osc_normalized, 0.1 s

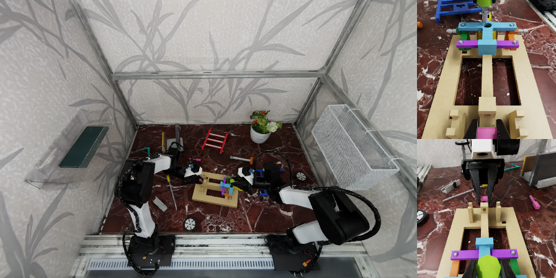R 248 -67 118, 20 94 -29, 98 -21 -1, 21. L 276 101 72, -16 -85 -50, -98 18 0, 16. Camera -119 46 888, 64 1 -77, 0 -100 -1

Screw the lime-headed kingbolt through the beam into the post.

[0.000, 0.001, -0.003, -0.003, 0.002, 0.003, 0.78, 0.000, 0.000, 0.000, 0.000, 0.000, 0.000, 0.81]
